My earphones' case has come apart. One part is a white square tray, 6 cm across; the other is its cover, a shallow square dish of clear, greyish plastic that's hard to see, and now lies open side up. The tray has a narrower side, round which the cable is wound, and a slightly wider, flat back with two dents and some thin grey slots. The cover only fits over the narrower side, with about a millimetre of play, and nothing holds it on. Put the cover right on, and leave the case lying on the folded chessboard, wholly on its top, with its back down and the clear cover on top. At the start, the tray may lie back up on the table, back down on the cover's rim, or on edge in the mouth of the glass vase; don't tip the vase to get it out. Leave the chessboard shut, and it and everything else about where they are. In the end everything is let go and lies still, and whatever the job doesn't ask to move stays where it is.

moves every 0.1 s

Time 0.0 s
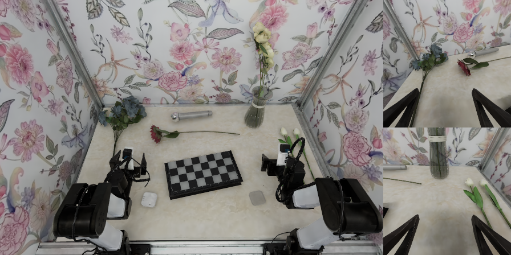C551 R591704375501535594600499499095 L436691371500513599598518498095

L501501498498500500500
L501501496497500500500
L503502491493500500495
L504504487489500499495
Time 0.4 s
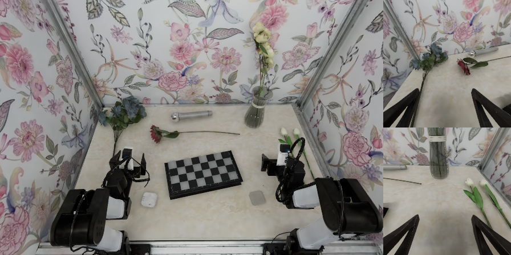C551 R591704375501535594600499499095 L436690370500514599598518498092

L507510479482501499492
L509520473475501499495
L511528467470501498494
L511533464466501498500
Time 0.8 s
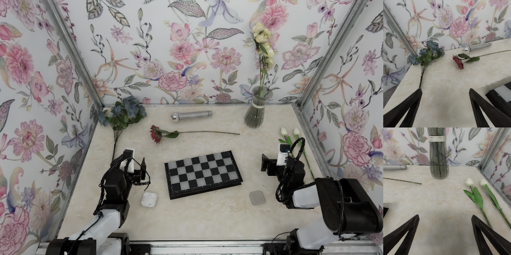C551 R591704375501535594600499499095 L440688363503528596598516492084

L511535460464500498494
L510535456463499498500
L510534452464499498500
L509531449465499499500
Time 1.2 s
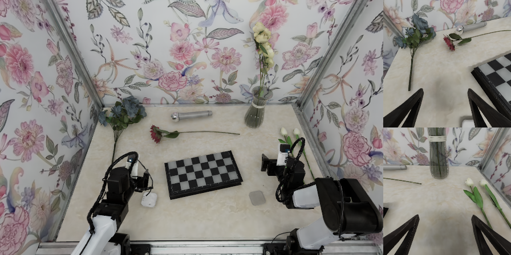C551 R591704375501535594600499499095 L445694352506554584598511485079

L509528448466499499500
L509523447467498499500
L507519451470498500500
L505516455473497500500
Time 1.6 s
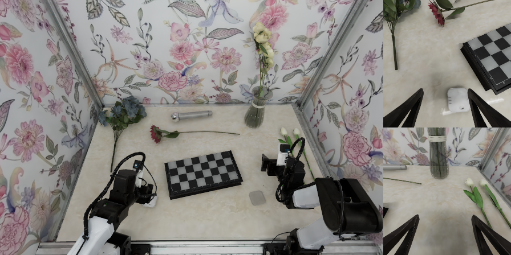C551 R591704375501535594600499499095 L450700339510575565598505480079

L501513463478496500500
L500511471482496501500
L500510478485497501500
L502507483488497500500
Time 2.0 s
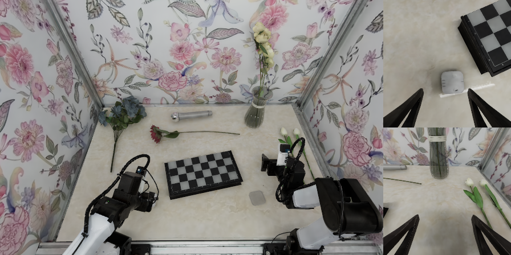C551 R591704375501535594600499499095 L451705330509586550598502480079

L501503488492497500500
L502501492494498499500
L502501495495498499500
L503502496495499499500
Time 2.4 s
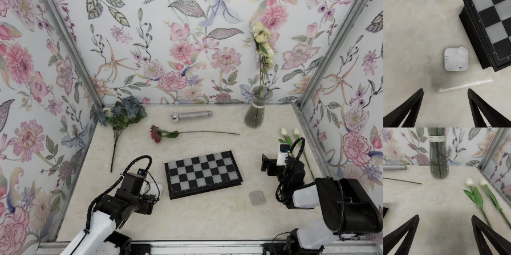C551 R591704375501535594600499499095 L451707328507590544598501481079

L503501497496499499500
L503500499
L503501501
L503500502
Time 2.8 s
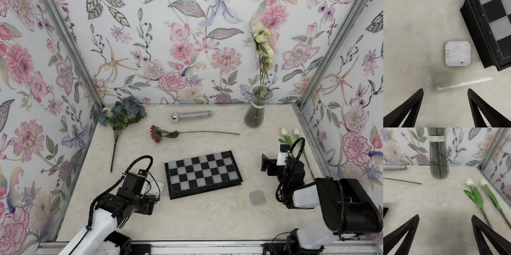C551 R591704375501535594600499499095 L451708327507591541598501482079

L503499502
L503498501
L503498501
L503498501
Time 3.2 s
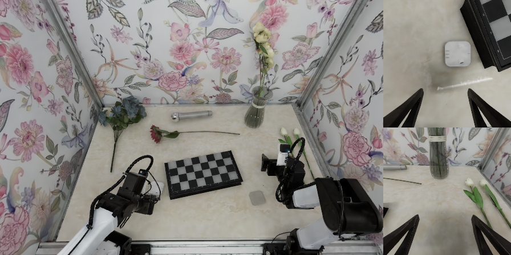C551 R591704375501535594600499499095 L451709327507591541598501482079

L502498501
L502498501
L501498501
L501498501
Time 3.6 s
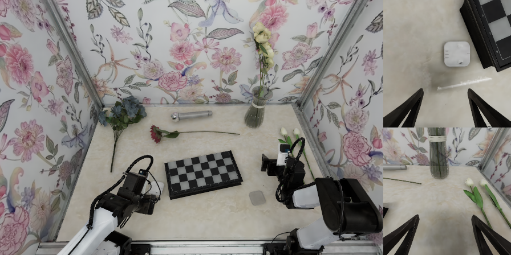C551 R591704375501535594600499499095 L451709327507591541598500482079

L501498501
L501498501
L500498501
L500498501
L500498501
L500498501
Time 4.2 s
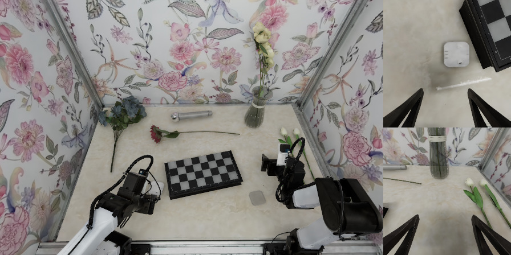C551 R591704375501535594600499499095 L452708327508591541598500482079

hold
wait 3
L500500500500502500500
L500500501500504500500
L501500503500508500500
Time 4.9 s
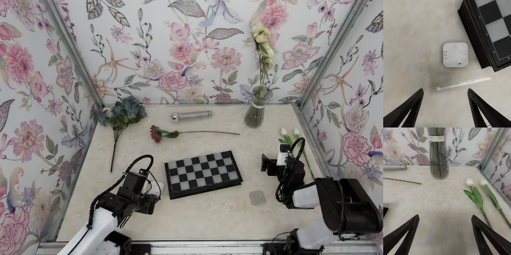C551 R591704375501535594600499499095 L452708327509591541598500480079

L501500505500512500500
L502499507501518500500
L504499509501523500500
L506498510501527500500
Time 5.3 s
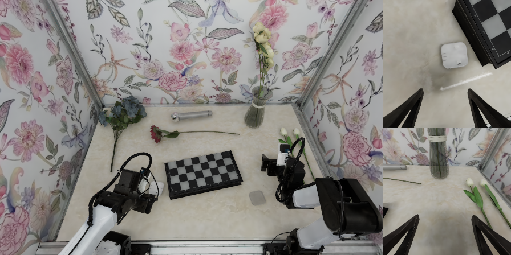C551 R591704375501535594600499499095 L451708329513591539595500468079

L508498511502530500500
L509497511502531499500
L509497510502532499500
L508497510502532498500
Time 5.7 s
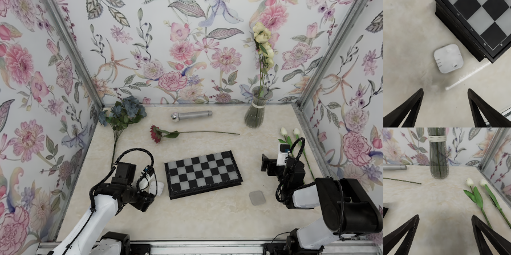C551 R591704375501535594600499499095 L452708332522592532584499445079

L508497510503532498500
L508498509503532498500
L509499507502532498500
L509499506501532498500
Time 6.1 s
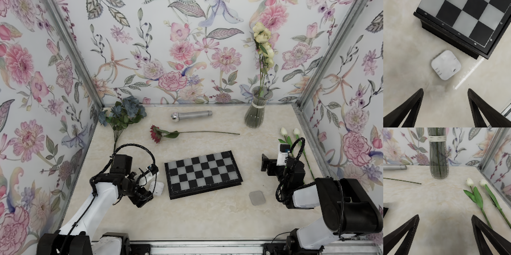C551 R591704375501535594600499499095 L453707336530592526565500424079

L508499504501531498500
L507500502500531497500
L507500500499531497500
L507501499498530497500
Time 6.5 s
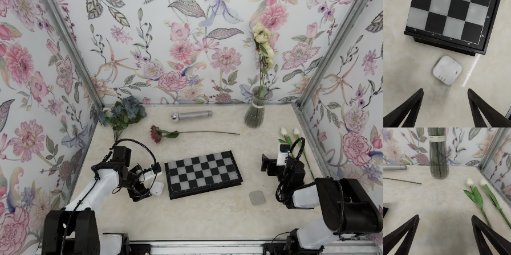C551 R591704375501535594600499499095 L454707340536592518542501409079

L507500498498530497500
L507501497497530497500
L506501496497529497500
L505501493497522497500
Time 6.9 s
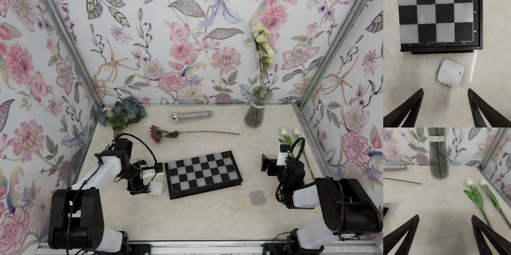C551 R591704375501535594600499499095 L455706344539592509516503401079

L505501491496521497500
L505501491495522497500
L505502493495522496500
L506502492495521496500
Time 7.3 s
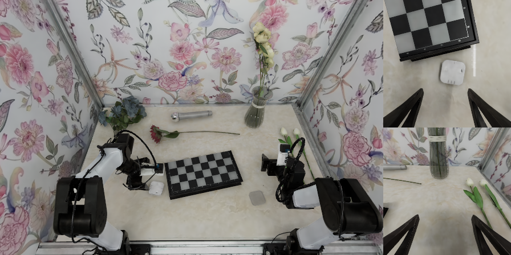C551 R591704375501535594600499499095 L455706346539592502497504400079

L506502488494517496500
L506501487494513496500
L505501486494508497500
L505502486494505497500
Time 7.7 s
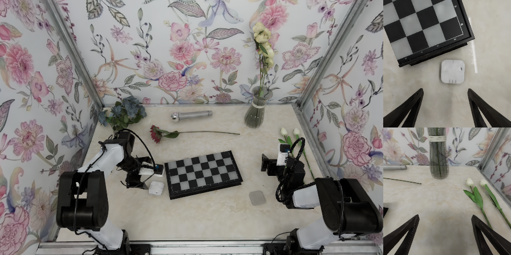C551 R591704375501535594600499499095 L455706347539592498486504401079

L505502486493503497500
L504502487493502497500
L504502487493502497500
L504502489494502497500
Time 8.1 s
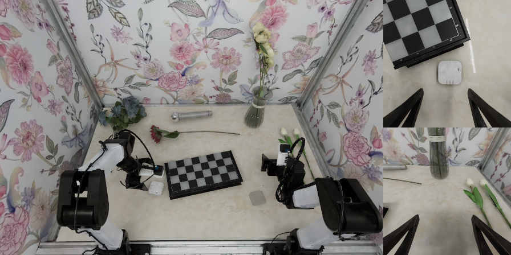C551 R591704375501535594600499499095 L455706345540591495484501401079

L503501492496501497500
L502500495
L501500498
hold
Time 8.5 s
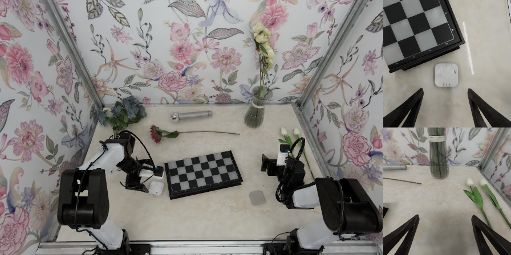C551 R591704375501535594600499499095 L456706344542590492483499401079

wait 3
L502506499
L504511498500499501500
L507518497
L509522497501499502500
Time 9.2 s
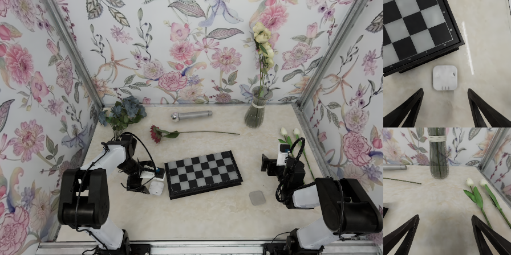C551 R591704375501535594600499499095 L458709342542590491482498402079

L508521499
L506518503502497502500
L504516504502497502500
L503514504502497502500
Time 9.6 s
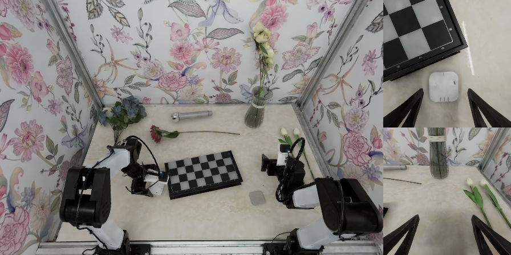C551 R591704375501535594600499499095 L460714342542590491482499402079

L503513503501497502500
L502512502501497501500
L502512502
L502513501
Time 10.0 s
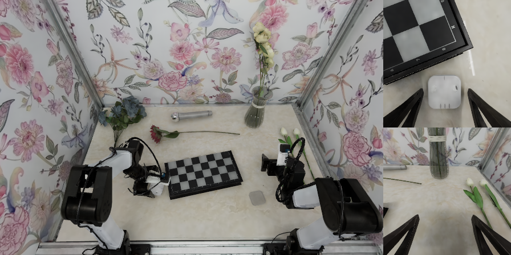C551 R591704375501535594600499499095 L461716342542590492483499401079

L501510501500498501495
L501507501500498501495
L500504501501498501492
L500503501501498501492
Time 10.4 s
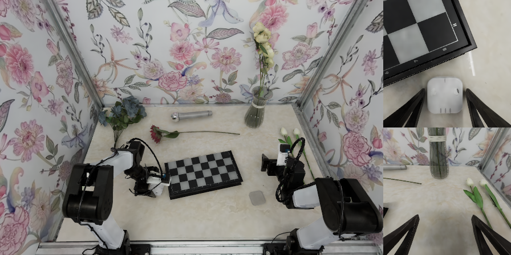C551 R591704375501535594600499499095 L462718342542591492483499401070

L499503500501498501492
L499503500500498501492
L499502500500499501492
L499501501501499501492
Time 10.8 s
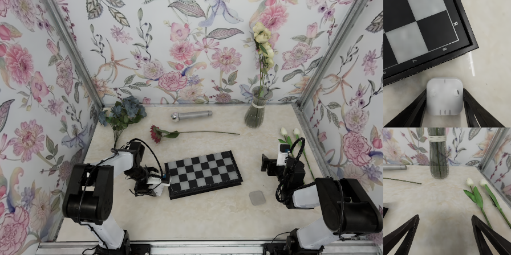C551 R591704375501535594600499499095 L462718342542591492484499401059

L499500501501500501492
L499500500500500501492
L499500500500500501495
L499500500500500501495
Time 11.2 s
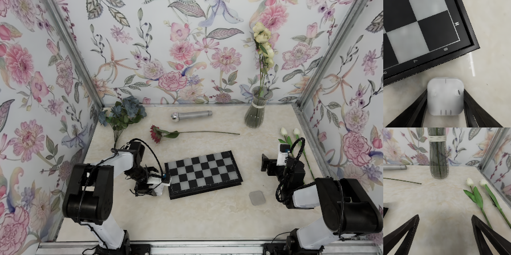C551 R591704375501535594600499499095 L462718342542591493484499401057

L499500500500500501506
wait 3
R498499498500499501500 L499496500
R496497497499498503500 L499493500
R490493493498496507500 L501483500500500499500
R484487490498494510500 L502474499501500498500
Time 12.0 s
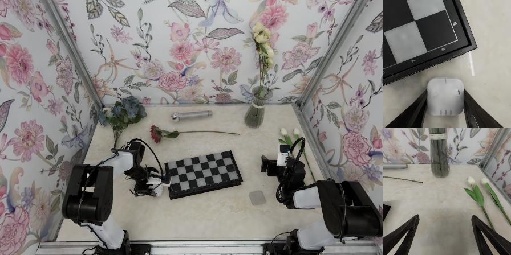C551 R590703374499537593600501500095 L462717341541591492484498401057

R477482485496491516495 L509461500502500493500
R472483480493489520495 L515452500502499488500
R467486477491487522494 L523449497502499482500
R465488476489486523500 L529450493500498476500
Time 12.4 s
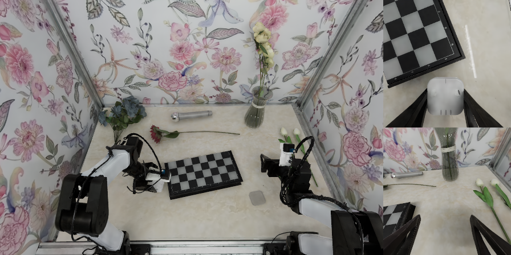C551 R583696369485536592598517509089 L464706341547588496485503401057

R472495482490488519500 L526461492499498479500
R471492483490488519500 L528461493500498477500
R469486483491487520500 L532458494501498474500
R474482487494490517500 L528462496501499477500
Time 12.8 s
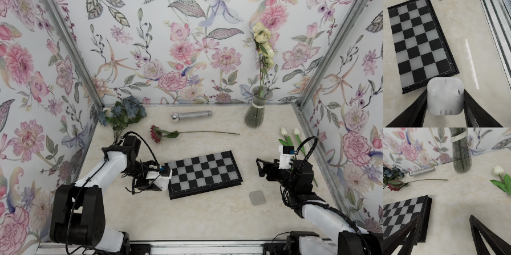C551 R576695363469541586592535516088 L471697339562579498488507401057

R472476486495489518500 L530460494501499475500
R469477484494488520495 L532459492500499473500
R473479486495489517495 L527464493500499477500
R472476484495488518500 L529460493502499475500
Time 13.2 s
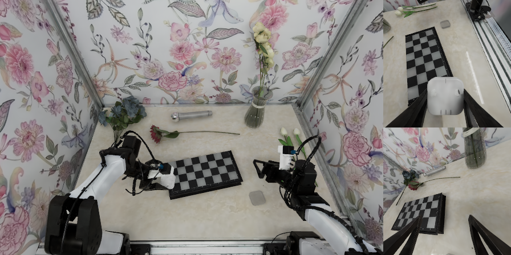C551 R569690358456539581584550522084 L477688337575566499490510401057

R470474483495487519500 L531458494502498473500
R474476486496489516500 L526464496502499476500
R471473484496488518500 L528459497502499474500
R470472482495488520500 L529455498503499472500
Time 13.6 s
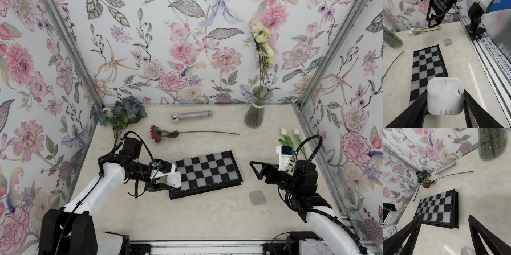C551 R562686354443535574573564525084 L484681334586551502495512401057

R474474485497489517500 L525461497502500476500
R473471484497489518495 L526455498504500474500
R472470482496488519495 L527451500504499473500
R475472484497489516500 L523458499504500476500
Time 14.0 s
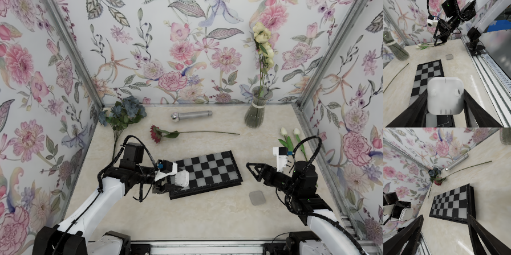C551 R555681349431529567558576527080 L492673332594533505501512401057

R475470483497489518500 L524451499506500475500
R473469482497488519500 L526445501507500473500
R477471485499490516500 L521452499507501477500
R475471482498489518500 L521446499508500476500
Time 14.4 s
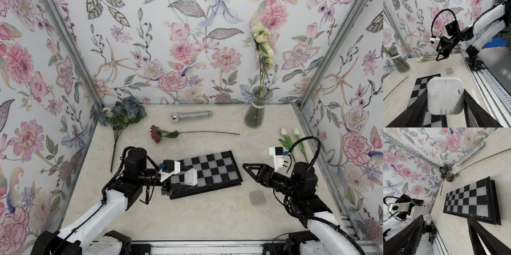C551 R548675344422520559543586528080 L499665330599514505503511401057

R473472480497488520500 L522441500510498474500
R478477483498490516500 L517452500509497479500
R477473482498490518500 L514456501509497480500
R476468481498490520500 L511456502509496480500
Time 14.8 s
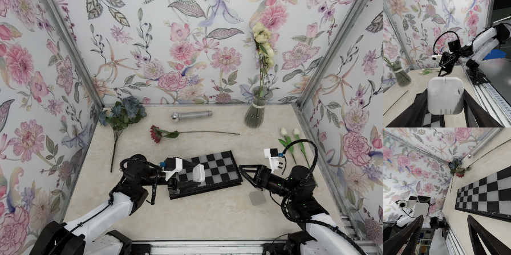C551 R541671339414510550526593526080 L505656328600497505505513401057

R470465476497487523500 L510462502508495482500
R470463476496487525500 L507468500507496485500
R472461478496488526500 L501474502507496489500
R475462480496490525500 L498479504506496492500
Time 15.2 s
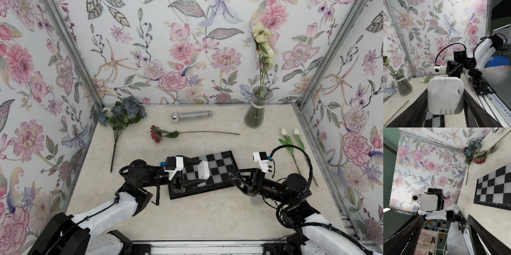C551 R530665331407495536503598521080 L508650328599486506508514401057

R484466486499494520500 L498485504505497494500
R487466490501496518500 L498488503505498495500
R489467493502498516500 L499490502505498496500
R487472493501498514500 L499491502505498497500
